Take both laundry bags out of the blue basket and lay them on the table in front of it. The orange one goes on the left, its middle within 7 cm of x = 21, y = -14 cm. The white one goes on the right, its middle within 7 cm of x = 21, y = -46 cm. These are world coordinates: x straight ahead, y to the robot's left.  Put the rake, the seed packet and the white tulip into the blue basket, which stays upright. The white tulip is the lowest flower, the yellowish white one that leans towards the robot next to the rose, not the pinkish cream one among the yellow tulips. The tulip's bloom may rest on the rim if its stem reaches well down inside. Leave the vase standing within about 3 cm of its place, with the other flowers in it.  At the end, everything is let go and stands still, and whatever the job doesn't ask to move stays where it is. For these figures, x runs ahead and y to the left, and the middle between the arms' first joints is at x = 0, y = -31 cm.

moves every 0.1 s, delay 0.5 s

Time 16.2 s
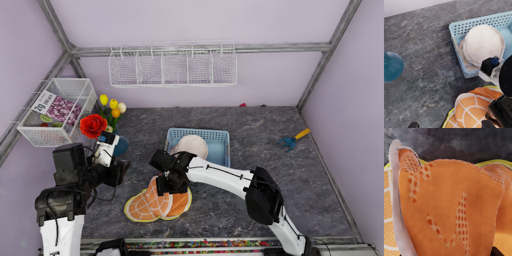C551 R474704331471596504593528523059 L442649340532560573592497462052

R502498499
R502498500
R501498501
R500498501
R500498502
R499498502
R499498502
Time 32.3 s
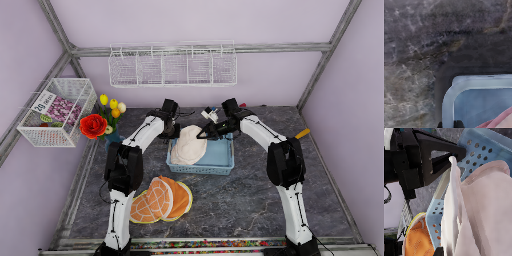C551 R506690388412547496543583536011 L474708407512591540599492488008

R527488467502505500490 L508492499502500496524
R529486469504505500490 L510485498502500494523
R529485465506504500490 L511480497502500493512
R519481475507502501490 L512476500504500493500
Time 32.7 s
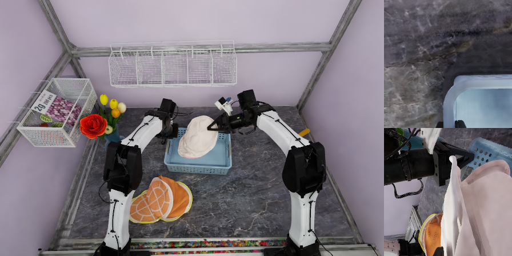C551 R517674385411546507545583534011 L470708406508592540599497489016

R518482475508502501490 L513461498507500492506
R520486472508502501490 L513446497510499492506
R525491464506502501490 L513432494512499491500
R519487472507501501490 L512436497512499491500
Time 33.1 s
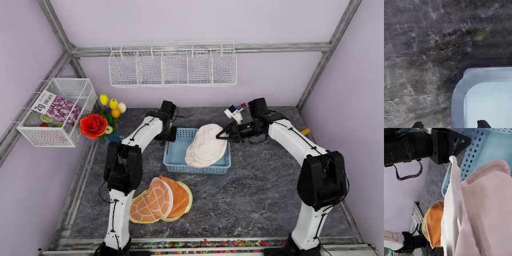C551 R526675374412547509548584527011 L467710404503593536599502488046

R518485471507500502490 L513436494511499491505
R519488466505500502490 L513440491510499491505
R523491458503500502490 L513437488510499491500
R517489466503500502490 L514441492511498491500
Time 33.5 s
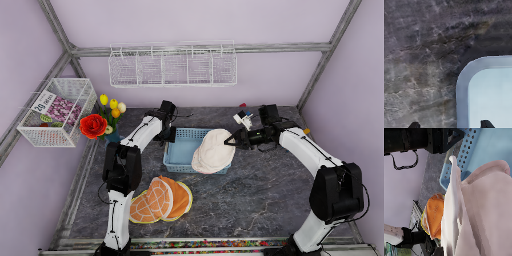C551 R533674366413547513549583526011 L466707403502593536599503489051

R516489465504499502490 L509441486514497490500
R517492462503499502490 L505443480517496490500
R522495455502500502490 L501443473518495489500
R516493464502499502490 L506448485518495489500
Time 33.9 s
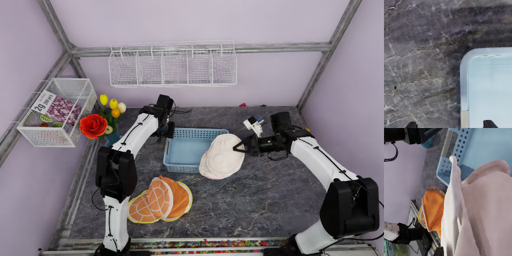C551 R541674359414547518551582526011 L465695400501591541599504489055

R512496465502498503490 L507448488519495488500
R512500464502498503490 L505453486520495489500
R515504459501499503490 L501454476519495489500
R511500465502499503490 L504454483518496489500
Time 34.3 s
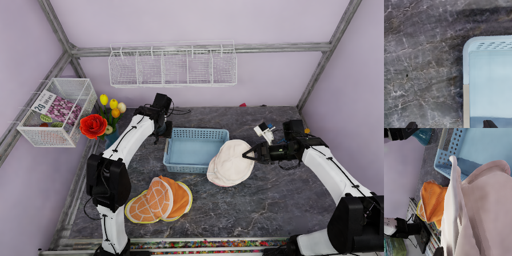C551 R549674351415548521552582526011 L463686393500589546599505491055

R504506470503497503490 L504448485520496488500
R501515472502497503490 L502451483521496488500
R502524472501497503490 L499453475520495488500
R501516478502498503490 L502456482518496488500
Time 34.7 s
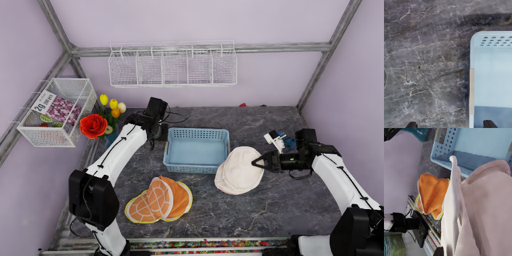C551 R556675343415548523553581525011 L460677386497583555600506495055

R500517482504498503490 L502452483519496488500
R499522483504498503490 L501455481519496489500
R500530482503498503490 L498455474520496489500
R499522487503498503490 L500458480518497489500
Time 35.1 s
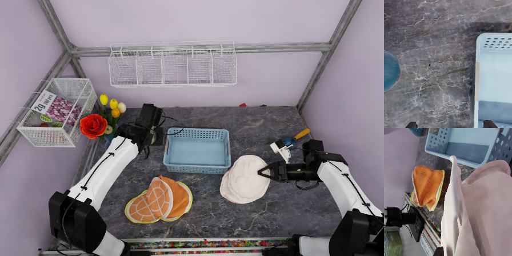C551 R560681337415548523553581524011 L457669378495576565600507499055

R498518493504498503490 L497455482519496488500
R497516497505499502490 L495455482519496488500
R497520497504499502490 L493454477519496489500
R497513497503500503490 L497459483517498489500
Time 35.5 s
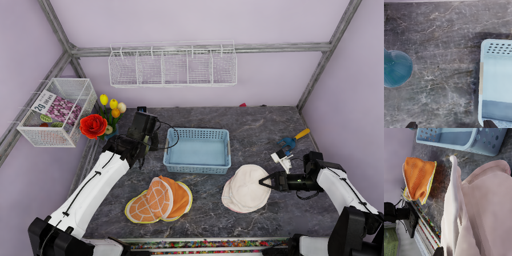C551 R562690331415548523552582524011 L453660370493568573600506504055

R498507497503500500514 L494457484515495488500
R498502496503501497510 L491459484513492488500
R498502495502502495508 L487455480513490487500
R498501494501502496500 L491456483513492487500
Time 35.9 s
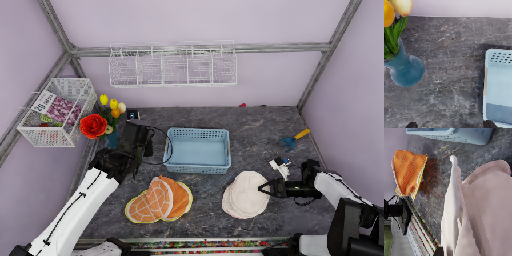C551 R562698329415547522552582525011 L449652363490559580599506508055

R500505493499502493517 L487452483514491486500
R500509491498503491517 L484452484514490486500
R501512489498503488509 L481449483514488485500
R501509490498503491500 L486457486512491486500
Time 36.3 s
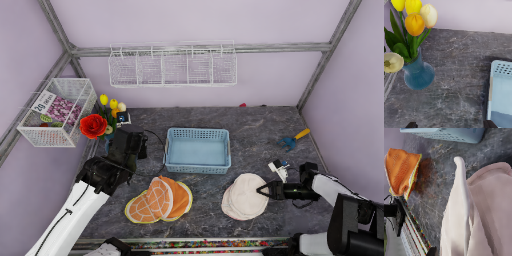C551 R563702330416548524553580527021 L445644358485551584599504515055

R502510492498503491515 L483458487512490486500
R502513492498504491515 L480460489511489487500
R501515490498504490508 L475456489512487486500
R501514491499505489512 L471455492512486485500
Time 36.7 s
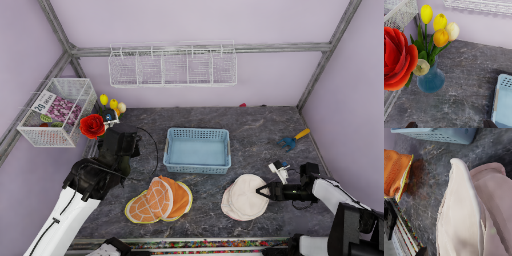C551 R563703329420553526559576527037 L439634354476545586596500526055

R502513493499505488512 L468458494512486484500
R502512495499505488506 L470463496510487484500
R503510496499505490507 L472469501509489483500
R504508495499505493507 L474472506509492481500
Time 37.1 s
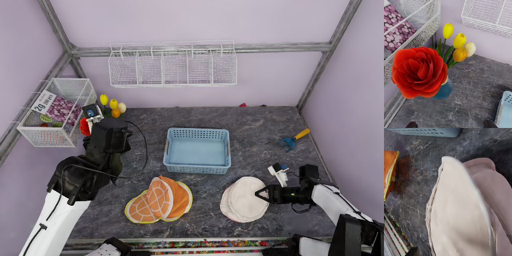C551 R564706327425560528566571525051 L432623351467540586592494538055

R505506495499504494500 L476476508509493481500
R503504495499503496500 L479481514509494481500
R501503495499502497500 L481484518510494482500
R500503495 L483488520510495483500
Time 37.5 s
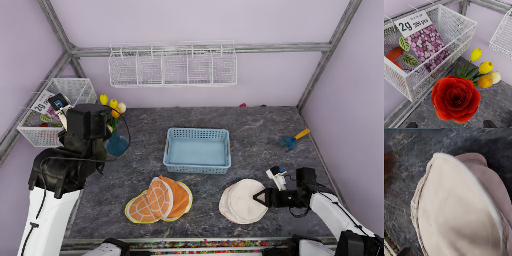C551 R564709326433568530574563523064 L418612349452537579582486556055

R499502495 L486494524511495484500
R499502495 L487498527512495486500
R499501496 L488498528513495487500
R500501497 L495492522514498489500
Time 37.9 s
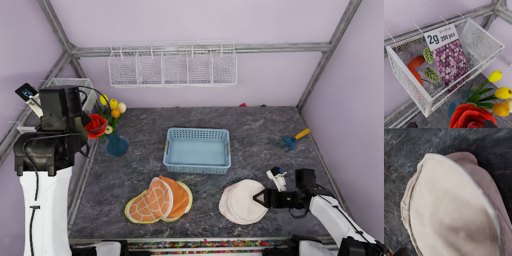C551 R565710326437571532578560520070 L404608351442541570568478569055

R500501498 L498488522516499491500
L500484520517499492500
L499484521518498492500
L499486521516498492500
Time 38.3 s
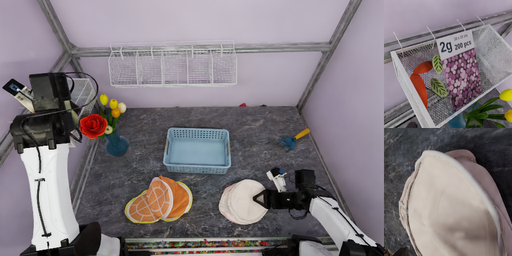C551 R565711325438572533579559519070 L394612358437548562557474578055

L501486519516499493500
L502483516516500494500
L503481513516500494500
L502482513515500495500
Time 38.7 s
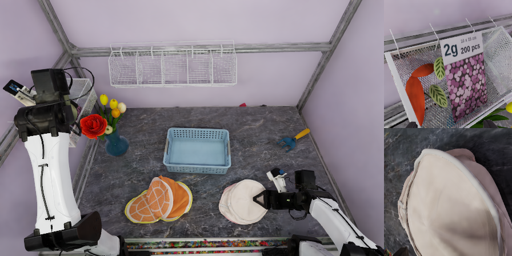C551 R565711325439572533579558519070 L389616362436550558550471581055

L502484515515500495500
L502484514515500495500
L504482512515501495500
L505481510514501496500
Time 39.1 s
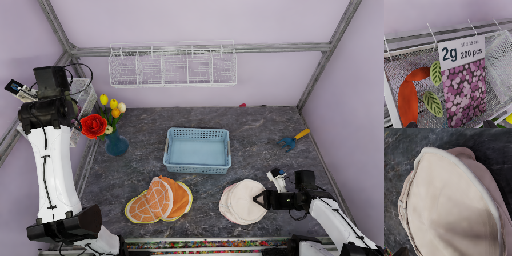C551 R565711324439572532579558519070 L387618366435551556546469583055

L507481509513502496500
L507480508514502496500
L507479507514502496500
L507479506514502496500
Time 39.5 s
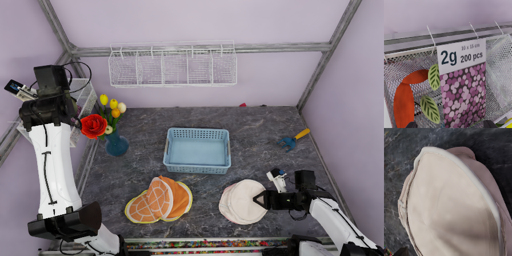C551 R565711324439572532579558519070 L385619368434551555544467584055

L507481505512502497500
L506485504509502498500
L505490501506502498500
L504493499503502499500
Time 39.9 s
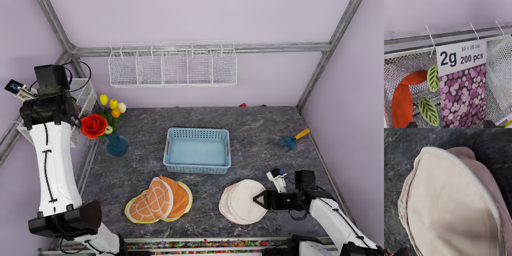C551 R565711324439572532579558519070 L385619369434551555543466584055

L503495497
L502497497
L500499498
hold
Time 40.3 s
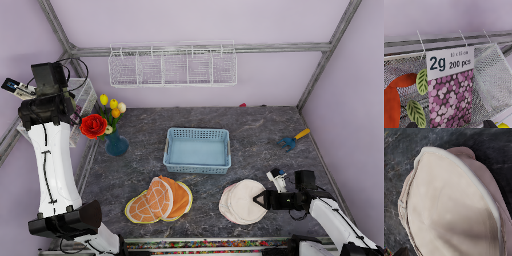C551 R565711324439572532579558519070 L385616371435547559542458580055

L499503500
L500503500
L500503500
L500503500
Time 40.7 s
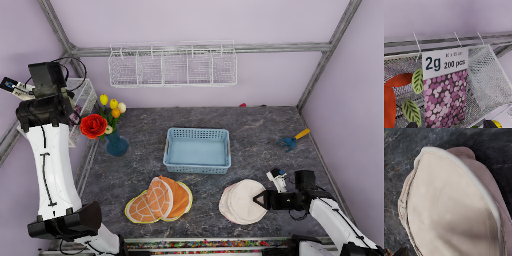C551 R565711324439572532579558519070 L386614370436546562543455578055

L499503500
L499503500
L499503500
L500503500
L500503500
L500503501
L499503500
L500502501
R510498494 L490509510498495501500
R520496488 L480516519497491501500
R518495488 L480515519497491501500
R512483489501503498500 L475516522497488501500
R507471492502507494500 L472512520499486502500
R506472496502508494500 L476505514501487502500
R510472498500513493495 L475513506498488501500
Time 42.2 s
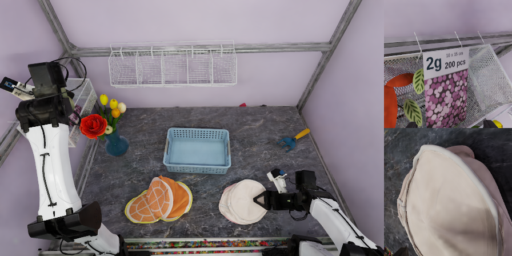C551 R567711324439573533579558518070 L385615371435547561543456579055

R511478497495515494495 L476516500496490500500
R511478497495516493500 L475515498496491500500
R512481503497515493500 L480513499497493500500
R513487508497514494500 L486510500498495500500
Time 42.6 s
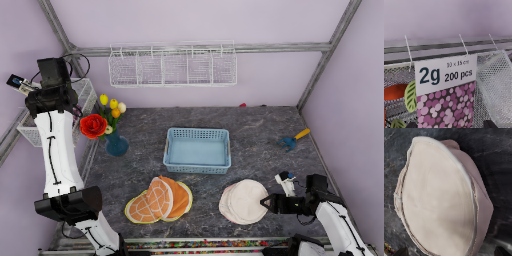C551 R572707321444573538582555517070 L379621379430549552537462585055

R514493511497513495500 L490507500499496500500
R513494512497511496500 L491507501499496500500
R513492514500510495500 L491508501499497500500
R512489516502509495500 L492509502499497500500
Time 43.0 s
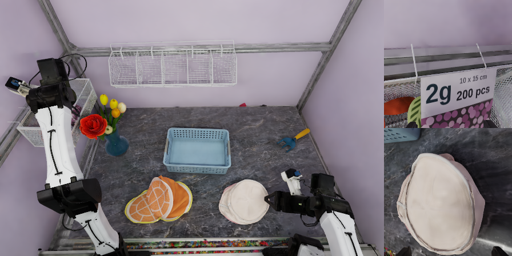C551 R574700320453576545587549508065 L372626379427551545530466589055

R512489517503508495500 L492509502499497500500
R512489517503508495500 L492507502
R511489516503507496500 L493506503
R509490513504505496500 L493505503
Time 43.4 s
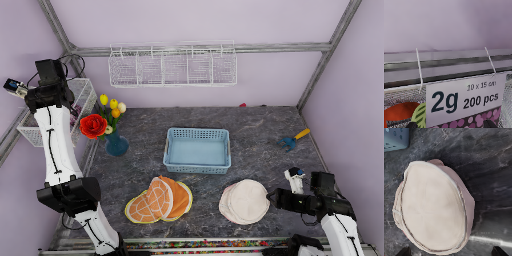C551 R576698321460580546589546498065 L370627379426552543529467590055

R507490511504504497500 L495503503
R506490510504503497500 L495502502
R505491510504503498500 L495502502
R505491510504502498500 L495503502
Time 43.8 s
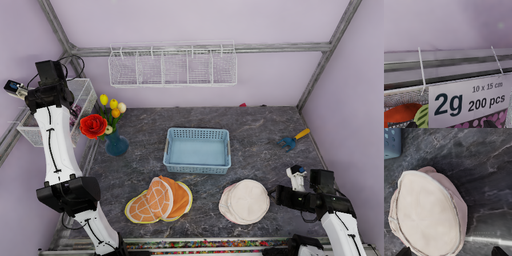C551 R577698323465581547590543493065 L369629379426553541528468591055

R504491509504502498500 L495503502
R503494506 L496503502
R502498503 L498501501
hold
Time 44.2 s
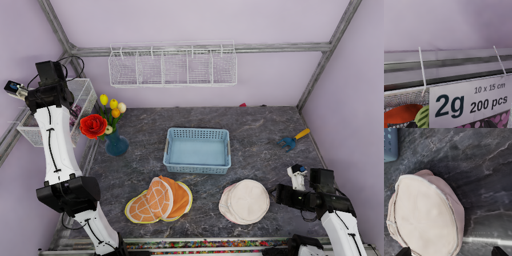C551 R578698324467581548590542491065 L369629379426553541528468591055

hold
hold
hold
R508500512499505497495 L501501504501501499500
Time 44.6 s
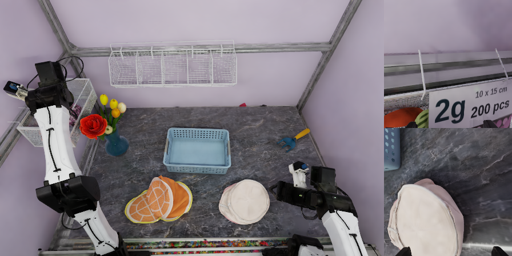C551 R579695326469580551591541491065 L368630379425553541527468591055

R516499525500509495495 L502500508502503499500
R520498534500512493500 L502500511503504499500
R524497540502515491500 L504500517504507498500
R526496542503516490500 L506501522506511497500
R527494540504516490500 L507503524505513497500
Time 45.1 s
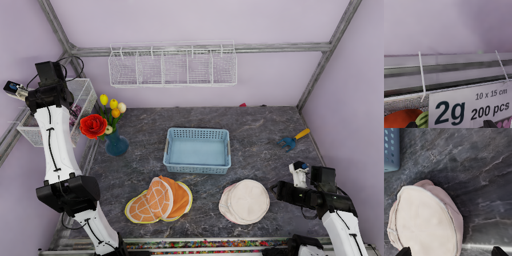C551 R579695327470580551591540490064 L368630379425552540527468591055

R528493541504517490495 L510503526505516497500
R528494542503517490495 L513498526507519497500
R526494538503516491500 L513495525507519497500
R527495539503517490500 L513490520507518498500
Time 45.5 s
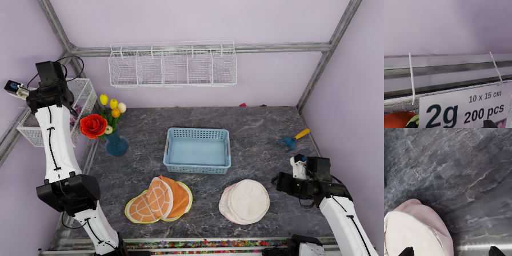C551 R584696336480584551592534480061 L368630382426551543528465590055

R528495538503517490500 L513485515508518499500
R525496535503515491500 L512486512507516499500
R527497536503516490500 L513484510507516500500
R527498536502517490500 L513482510507516500500
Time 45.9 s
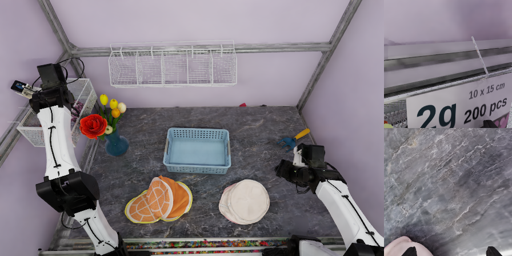C551 R590696348495584554591527467056 L368635390433553552536462585055

R524498533502515491500 L513482508507515500500
R525501533502516491495 L515481513509518499500
R526503533502516490495 L518481517510522499500
R523503529501514491500 L518480516510522499500
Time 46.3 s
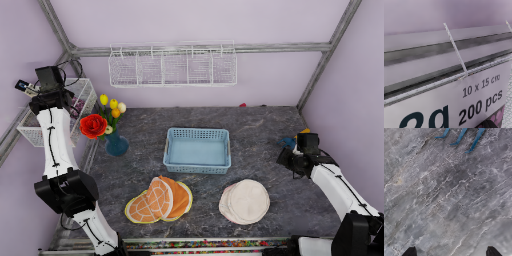C551 R596695360510583554587520454056 L369637395441553561544458579055

R524505530501515490500 L518475513509522502494
R525505530501516490500 L518471510509521504494
R521504525501513491500 L516472507507518505488
R523507526501514491500 L516470505507519506488
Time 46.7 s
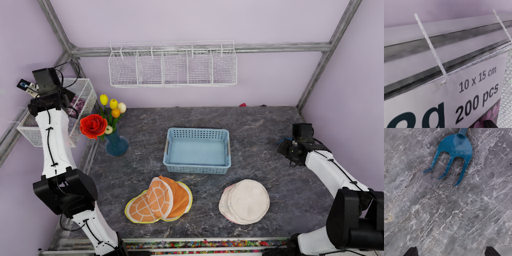C551 R602696371524581553581513443053 L370639399450553569551454573055

R523508524501514491500 L515468504507520507488
R520507522501512492500 L513467504508517507488
R518508518500512492500 L513465503509517507488
R516506514499511493500 L514466503508516507488
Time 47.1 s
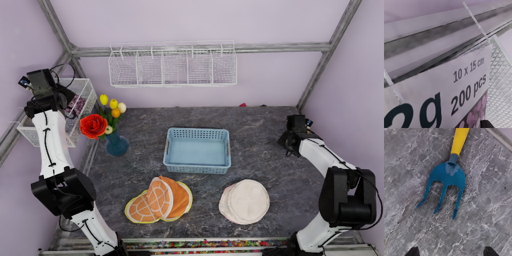C551 R607698382537579550574508433052 L372638403461550577560451562048

R515506515499510493500 L513466502508516507488
R513508509498509494500 L515466502508515507488
R511510504496508495500 L515472502507513505489
R509510501496507495500 L513476501506510504492
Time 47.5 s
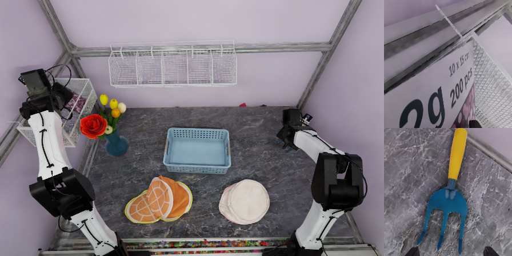C551 R612700391547575546566505425052 L374636404469548582569452554030

R508509501496506495500 L510479499505508503494
R507509500496505496500 L509483497503507503495
R507509501496505496500 L508484496502506503500
R507509501496505496500 L507485495502505503500
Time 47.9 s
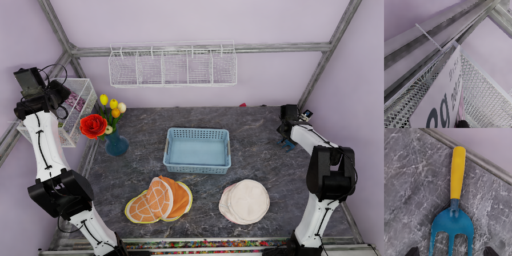C551 R616700398554572544560504420052 L374631405475544586575453546013

R506509499496505496500 L506486495502504503500
R504509496495504497500 L506486496502504503500
R503508494495503497500 L506487496502504503504
R502508494496502498500 L506486496502504503500
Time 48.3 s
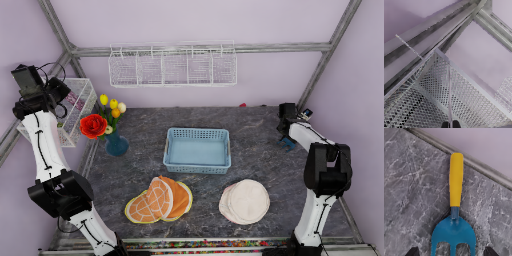C551 R618701400557570542557503418052 L376628406479540589577451541002

R502508494496502498500 L507487496502504503500
R502508494496501498500 L506486496502504503500
R501508494496501498500 L506487496502503502500
R501506495497501499500 L506488496502503501500
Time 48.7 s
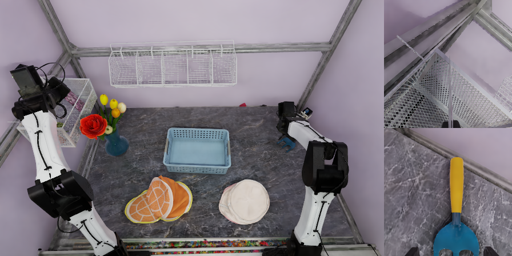C551 R619702402559569541555502416052 L376628406479540589578452541002

R500505496 L505490498502502501500
R500503498 L504491498
R500502499 L503492498
L502493498
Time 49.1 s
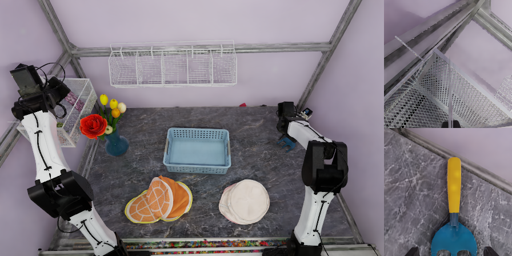C551 R619702401561569539554501416052 L376627405479541589579453540002

L502495499
L501497499
hold
hold
